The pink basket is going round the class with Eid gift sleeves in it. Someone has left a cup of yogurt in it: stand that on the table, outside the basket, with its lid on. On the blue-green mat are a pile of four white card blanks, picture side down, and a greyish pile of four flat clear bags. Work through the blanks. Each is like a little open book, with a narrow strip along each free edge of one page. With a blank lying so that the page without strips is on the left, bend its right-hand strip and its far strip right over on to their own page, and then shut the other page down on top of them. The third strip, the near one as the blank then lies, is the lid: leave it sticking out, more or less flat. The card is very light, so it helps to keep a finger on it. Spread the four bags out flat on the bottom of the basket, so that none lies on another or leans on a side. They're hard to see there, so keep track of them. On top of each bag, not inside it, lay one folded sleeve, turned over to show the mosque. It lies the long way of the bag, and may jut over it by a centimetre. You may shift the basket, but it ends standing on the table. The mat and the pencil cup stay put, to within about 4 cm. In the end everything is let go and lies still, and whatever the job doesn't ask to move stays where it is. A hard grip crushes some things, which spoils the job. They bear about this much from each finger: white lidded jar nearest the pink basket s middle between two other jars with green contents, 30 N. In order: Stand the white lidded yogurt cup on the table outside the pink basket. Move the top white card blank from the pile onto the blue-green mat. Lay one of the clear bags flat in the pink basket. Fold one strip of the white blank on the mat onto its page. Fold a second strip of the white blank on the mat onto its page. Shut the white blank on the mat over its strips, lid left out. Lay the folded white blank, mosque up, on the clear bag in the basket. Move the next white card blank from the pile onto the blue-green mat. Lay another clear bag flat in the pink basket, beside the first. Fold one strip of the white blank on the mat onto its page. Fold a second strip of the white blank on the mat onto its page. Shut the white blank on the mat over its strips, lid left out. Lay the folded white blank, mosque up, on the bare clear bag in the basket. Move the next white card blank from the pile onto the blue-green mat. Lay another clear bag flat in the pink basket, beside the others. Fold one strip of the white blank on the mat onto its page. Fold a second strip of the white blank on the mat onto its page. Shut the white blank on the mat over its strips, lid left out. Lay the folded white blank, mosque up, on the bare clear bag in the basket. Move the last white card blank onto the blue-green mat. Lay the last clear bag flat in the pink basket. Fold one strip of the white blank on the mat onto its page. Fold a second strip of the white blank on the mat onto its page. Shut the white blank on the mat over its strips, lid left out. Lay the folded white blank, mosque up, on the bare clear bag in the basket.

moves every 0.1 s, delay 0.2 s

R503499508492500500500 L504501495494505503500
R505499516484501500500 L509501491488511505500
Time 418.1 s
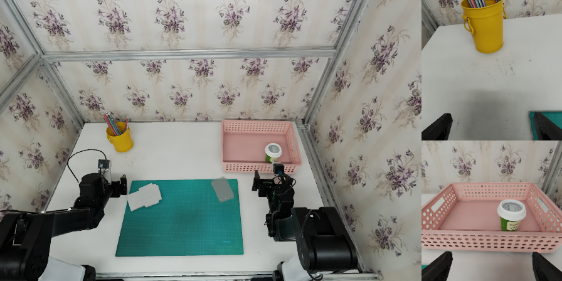C550 R553697378500521598600503499087 L399706379491549587599512504087

R507496524478501500500 L513500487484516507500
R508499524473501500500 L516496487482519508500
R508514518467500500500 L516501484480520509500
R508523512463500500500 L515506481477520510500
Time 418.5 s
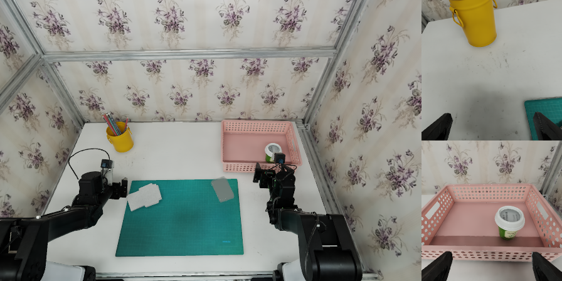C550 R554692385502529596600503497087 L402706377496556582599515494087

R507526510462500500500 L516509477476521510500
R507527509462500500500 L516508476476521510500
R506525508462500500500 L516506476477521509500
R507521507463500500500 L517505476477521509500
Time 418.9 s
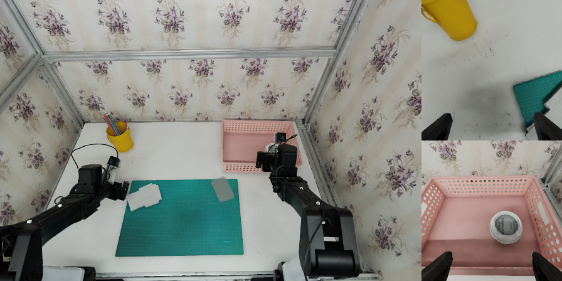C550 R557690395503553585600502495087 L405706374503571570594521474087

R507518506464500500500 L518505475476522509500
R508517504464500500500 L517508474475522509500
R508517502464500500500 L517509472475521509500
R509516500463500500500 L516509471475521509500
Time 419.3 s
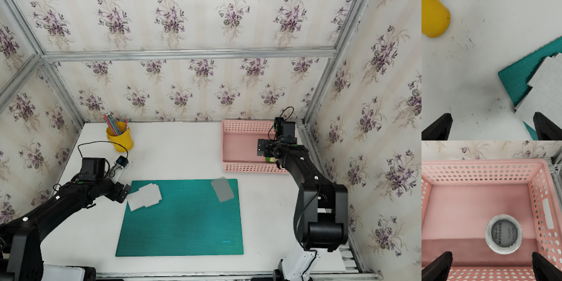C550 R559691404503575566600501494087 L409706370508583555585523453087

R506516490471500500500 L515507470475521509500
R503517480478500500500 L513506471475520509500
R501517472484500500500 L512505471475520510500
R501511480489500500500 L510504470475520511500
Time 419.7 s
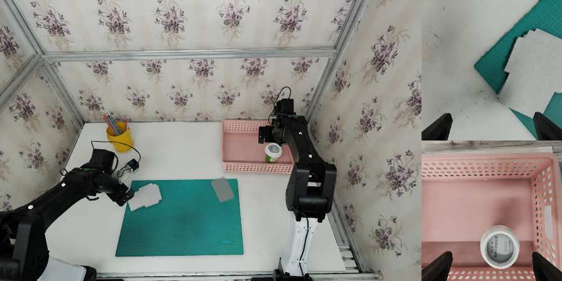C550 R561692410503589545600500493087 L415707364509594532570517431087

R501507488493500500500 L509505470475520511500
R502505492495500500500 L507504470475520511500
R502504495497500500500 L504508476480514509500
R502502499 L500510481485509506500
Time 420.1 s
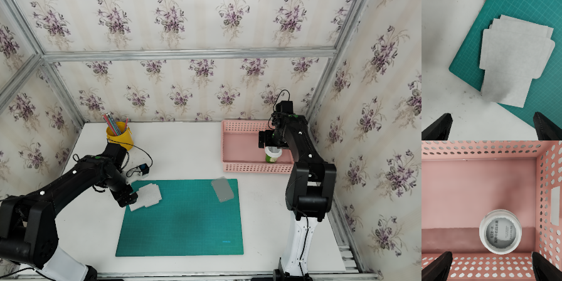C550 R561694406502592538600500493087 L419708361505599515557509418087

L498510486490505504500
L498508491493503503500
L499508493494502502500
L500509494495502502500
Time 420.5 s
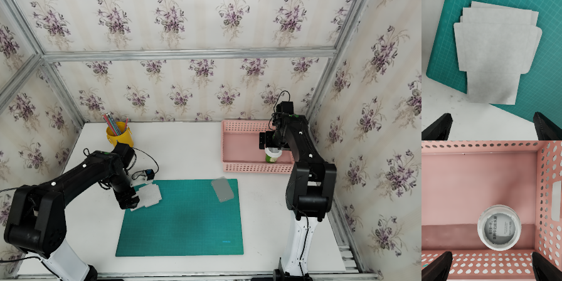C550 R562694405502593536600500493087 L420711358501600504549503413087

L500510496496502502500
L500508496496502501500
L500506494496502501500
L499504492495502501500
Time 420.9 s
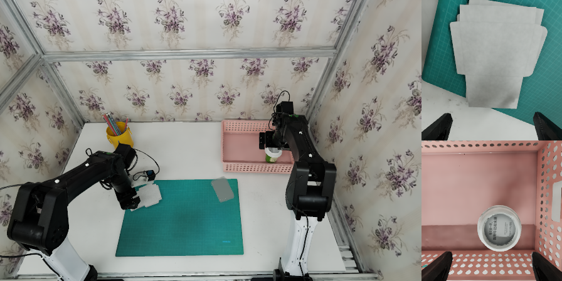C550 R562694405502593536600500493087 L420713359500600503549502413087

L499503491495502501500
L499503491495502501500
L499503491495502501500
L499503491495501501500
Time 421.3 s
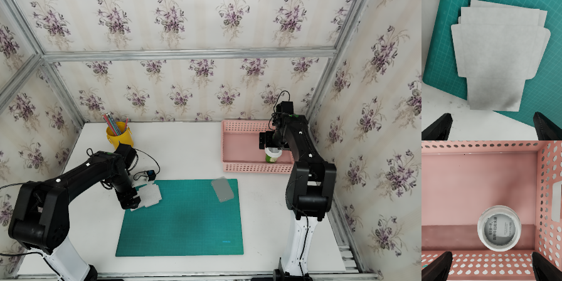C550 R562694405502593536600500493087 L420714359501600503548503412087

L499502492496501501500
L500500495
L500499497
hold
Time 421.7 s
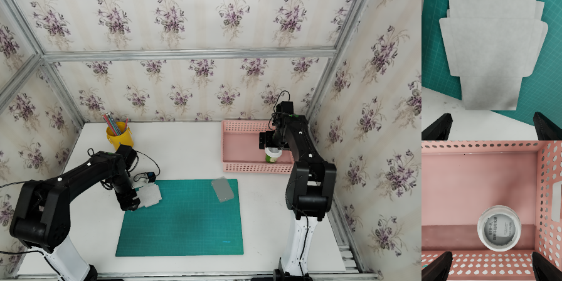C550 R562694405502593536600500493087 L420714357500600500547500412087

hold
hold
L501499502
hold
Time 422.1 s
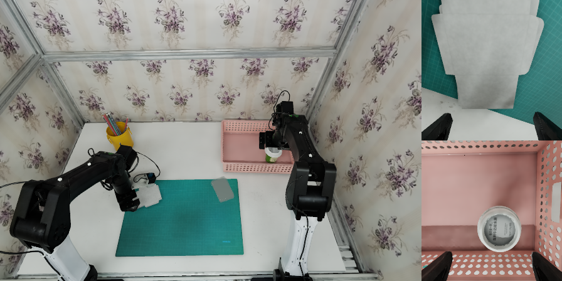C550 R562694406502593537600500493087 L420714356499600498547499412087

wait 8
R503502503 L502501501
R506504507500501500500 L504503502
R508507510 L505504503
R509509510499502500500 L505504504501500500500
R507511507 L504504505
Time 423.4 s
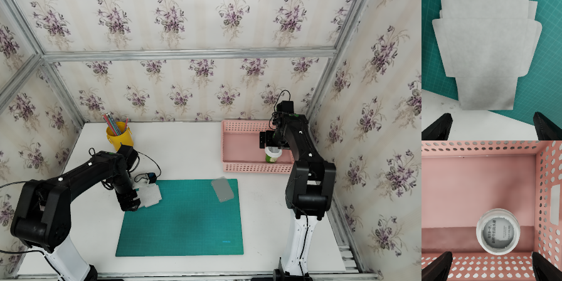C550 R563695407502593537600500493087 L421715357499600498546499411087

R504512505 L503504506
R502514503 L502505506
R501516503 L501505505
R501520502 L501505505
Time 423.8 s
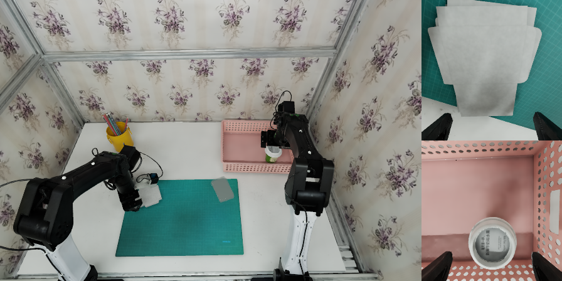C550 R565698410503593536600500491087 L422716357499600498545499411087

R501524500 L501505505
R501525498 L501506504
R501523498 L501506504
R500520497 L500505503
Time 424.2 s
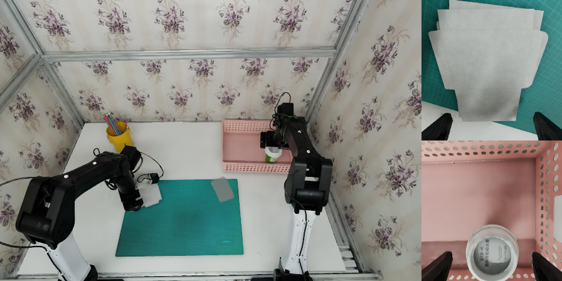C550 R565701412503593538600500491087 L422717358499600498545499411087

R500515497 L500504502
R500515496 L500504502
R500516496 L500505502
R500518496 L500506502
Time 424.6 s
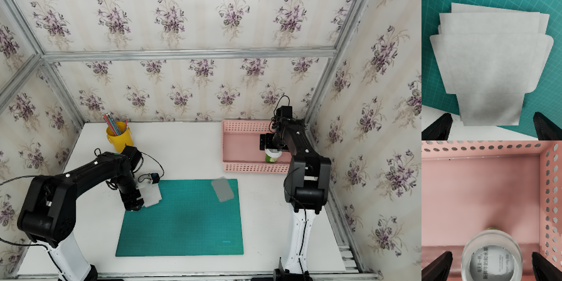C550 R565705412503593538600500491087 L423718359500600499545499411087

R500519495 L500506501
R500516495 L500504501
R500512494 L500503501
R500510494 L499503500
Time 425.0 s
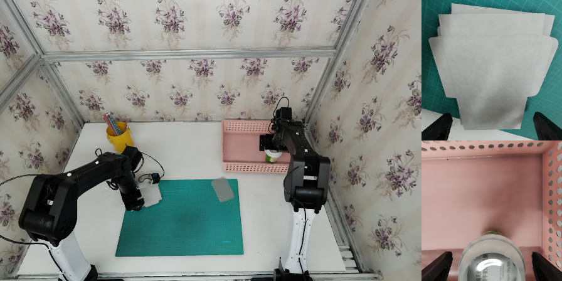C550 R565707413503592538600500491087 L423719360500600499545499411087

R500509494 L499503500
R500509493 L499503500
R500508494 L499503499
R500504496 L499503498
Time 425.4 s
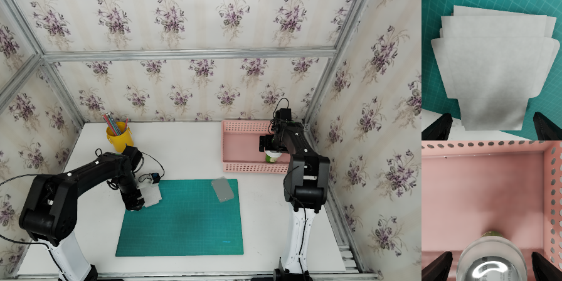C550 R565709413503593538600500491087 L423719360500600500545500411087

R500501499 L499502498
L499502497
L499502497
L499502497
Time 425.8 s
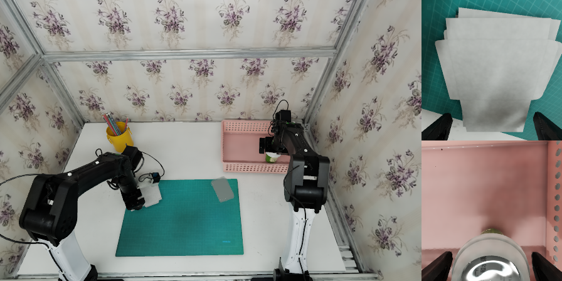C550 R565710412503593536600500491087 L423719360500600500546500411087

L499501498
hold
hold
hold
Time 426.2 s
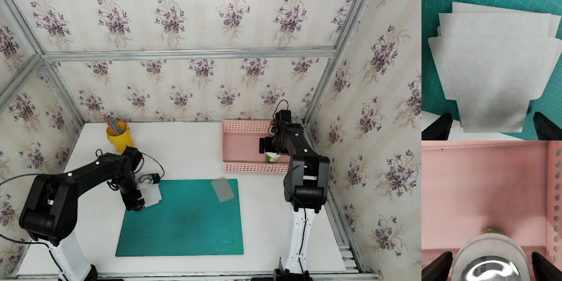C550 R565710412503593536600500491087 L423720360499600499546500411087

R500500500500500500495 L500500500500500500495
R500500500500500500495 L500500500500500500495
R500500500500500500494 L500500500500500500494
R500500500500500500494 L500500500500500500494
R500500500500500500494 L500500500501500500494
R500500500500500500494 L500500500500500500494
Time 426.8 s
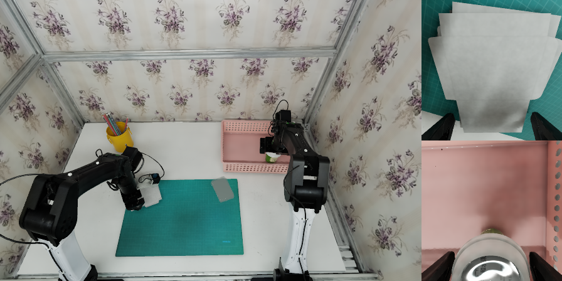C550 R565710412503593536600500491081 L423720360499600499546500411080

R500500500500500500494 L500500500500500500494
R500500500500500500494 L500499501501500500494
R500500500500500500494 L500499501501500500494
R500500500500500500494 L500499501501500500494
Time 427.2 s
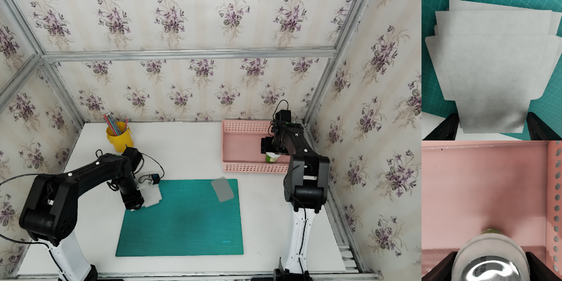C550 R565710412503593536600500491072 L422720359499600499546500411072

R499500500500500500495 L500499501500500500494
R499500500500500500495 L501499500500500500495
R499500500500500500507 L501499500500500500495
L500499500500500500507
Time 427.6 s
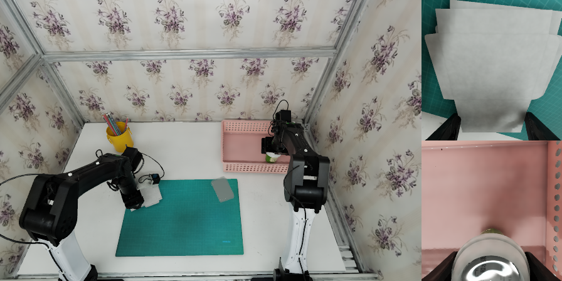C550 R565710412503593536600500491070 L422720360499600499546500411068

hold
hold
hold
R500485500 L501497500
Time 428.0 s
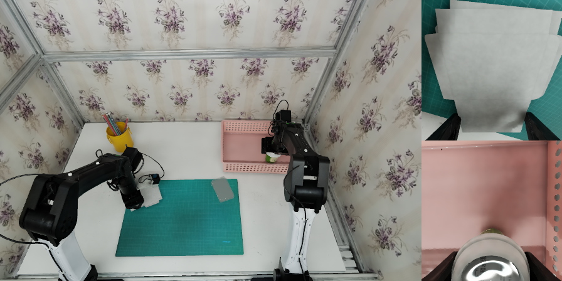C550 R565710412503593536600500491070 L422720360499600499546500411068

R500470500501500500500 L500496500
R501458500 L500494500
R501447503504500499500 L501493500
R500442502504500499500 L501492501
R500443499504500499500 L501490502
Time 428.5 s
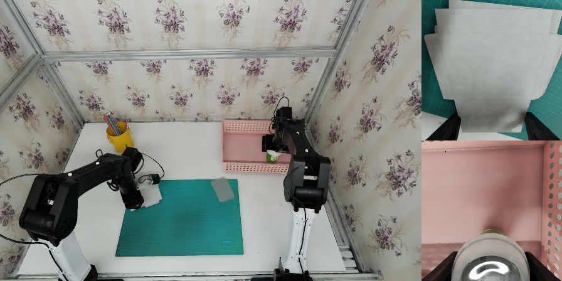C550 R565705411503594535600500491070 L422720359499600499546500411068

R501441496503500499500 L501489502
R501443493503500499500 L501488503
R500448491 L501488503
R499463477 L501489503
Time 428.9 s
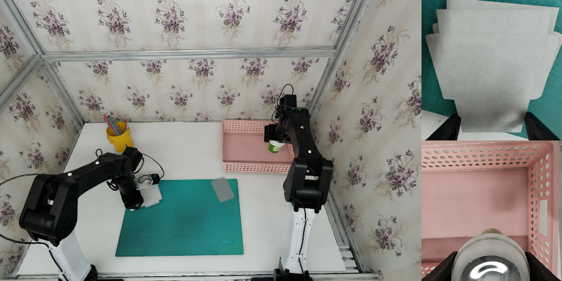C550 R566690413503592538600500491070 L422720359499600498546499411068

R498476463499500500500 L501490504
R498482457 L501490504
R497472457503500500500 L501490504
R497466460507500499500 L501491504
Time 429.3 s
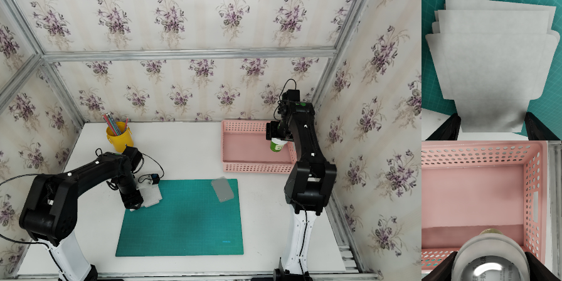C550 R565685406503594534600500491070 L422719358499600497546498411068

R497469459508500499500 L501492504
R498474472508500499500 L501494503
R498478473508501499500 L501496502
R498481471507501499500
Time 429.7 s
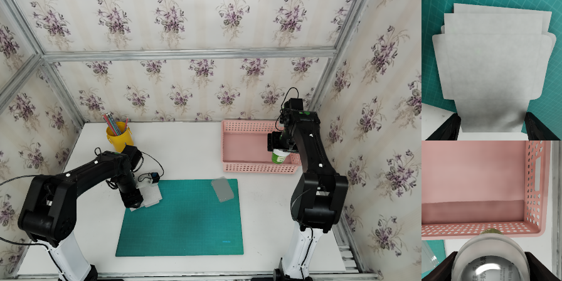C550 R564682391503595531600500491070 L422717359499600499546499411068

R498483461506501500500
R499479472507501499500
R499488476508501499500
R498501477507500500500
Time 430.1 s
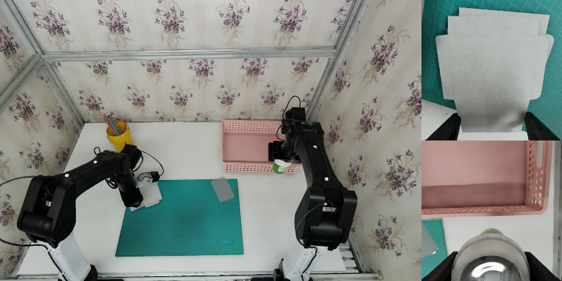C550 R563682380503595530600500491070 L422717360499600499546500411068

R499510473505501500500
R499514479506501500500
R500516489509501499500
R500521493509501499500
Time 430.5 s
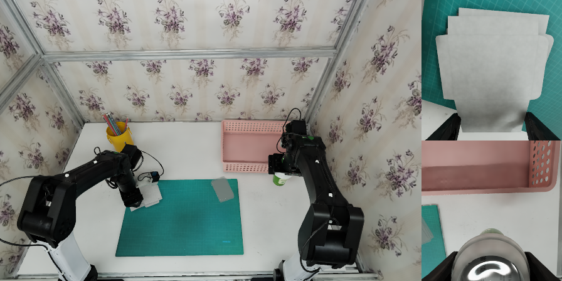C550 R562687369503596529600500491070 L422717360499600499546500411068

R501512499509501499500
R501511502510501499500
R501510504511501499500
R501513502510501499500
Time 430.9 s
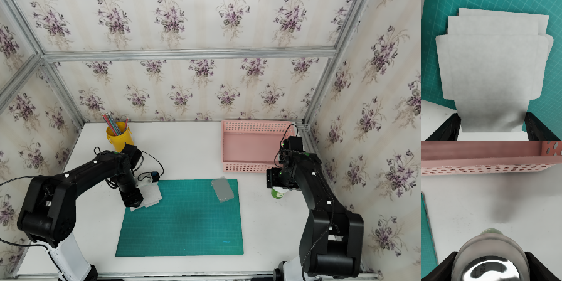C550 R561698363503596527600500491070 L423717360499600499546500411068

R501507503509501500500
R502502511510501500500
R502498515510501500500
R502499516509501499500
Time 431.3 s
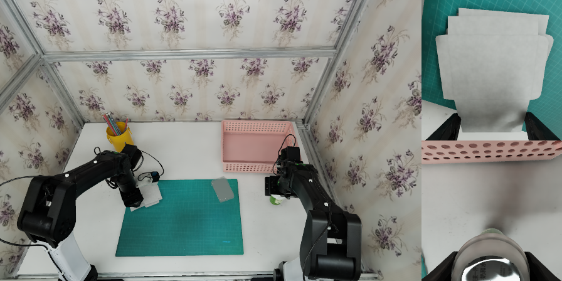C550 R561706361503596528600500491070 L423717360499600499546500411068

R502499513507500500500
R501502510505500500500
R501503509504500500500
R501504508504500500500
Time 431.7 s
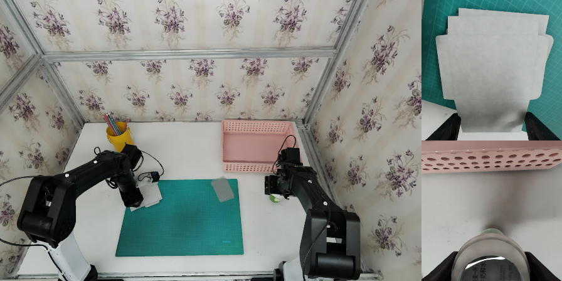C550 R561708364503594533600500491070 L423717360499600499546500411068

R501503507504500500500
R501502507504500500500
R501501508504500500500
R501499507504500500500
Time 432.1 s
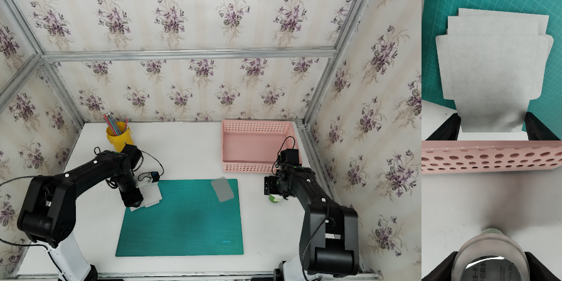C550 R562710365503594533600500491070 L423717360499600499546500411068

R501499505503501500500
R501499503
R501499502
R501499502
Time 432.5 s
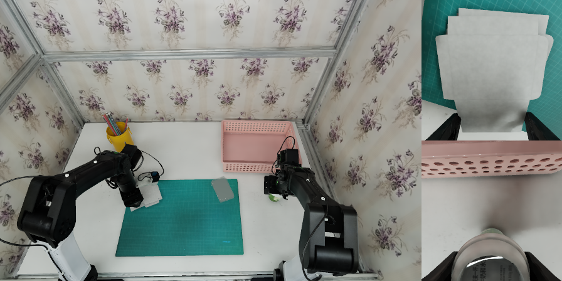C550 R562711366504594535600500491070 L423717360499600499546500411068

R500499502
hold
hold
hold
hold
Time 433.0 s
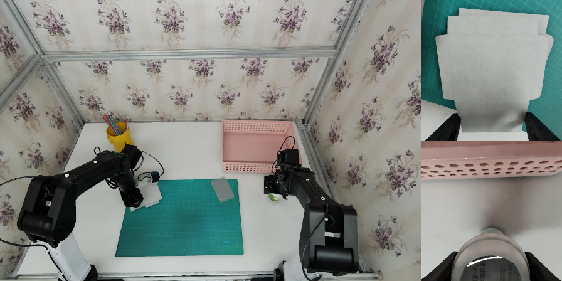C550 R562711366504593536600500491070 L423717360499600499546500411068

hold
R500499499500500500514 L500492500
R500499499500500500505 L500484500
R500499499500500500512 L501477499
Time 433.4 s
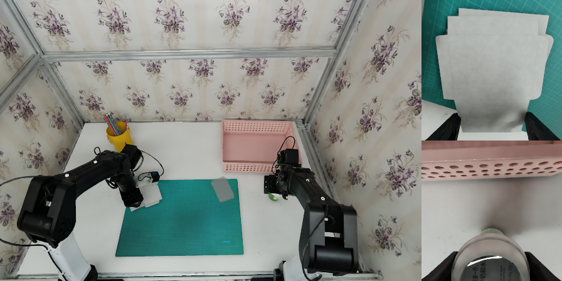C550 R562711367504593536600500491073 L423717360499600499546500411068

R500499500500500500507 L502474496
R500484500500500500506 L510480490499506501500
R500469500 L518487485498513501500
R500465501 L516494485498513501500
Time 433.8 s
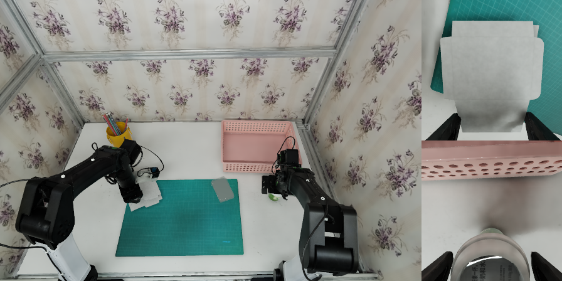C550 R562711366504593536600500490086 L424710361500600501545501411068

R500455503 L520497485498517501500
R499454499 L523497486499519500500
R499464496 L519498488499516500500
R484474495498495500500 L523498486499519500500
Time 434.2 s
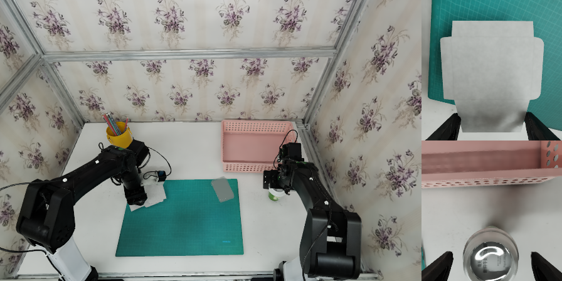C550 R562702368504593537600500490086 L430708358499600501533501406068

R469485493497491500500 L525498486499521500500
R470490494497492500500 L519498488499517500500
R466492497499491499500 L520497489499517500500
R465494500500491499500 L519498490499516500500
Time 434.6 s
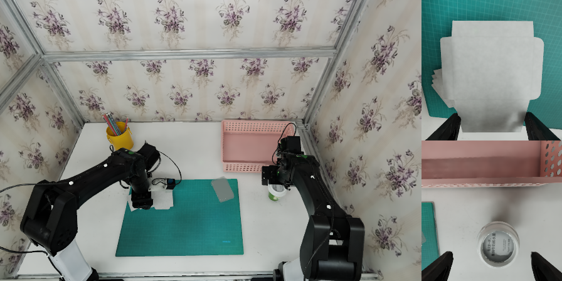C550 R557696367502593535600500495086 L439708354499600500514501401068

R460496501500489499500 L520498490499517500500
R457498501500488500500 L523500488499519500500
R458500502500489499500 L523501487498519501500
R458502503499489499500 L522502488498518501500
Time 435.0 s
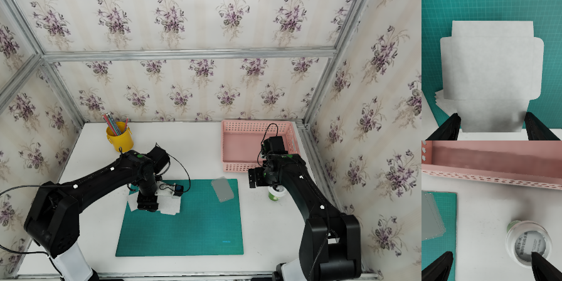C550 R545696366498594534600500507086 L446707351500600502497502400068

R457503505499489499495 L522504488497518501500
R456502506500489499495 L522507487496519502500
R457501506501490499500 L521508487496518502500
R458502506501489500500 L521508487496519502500
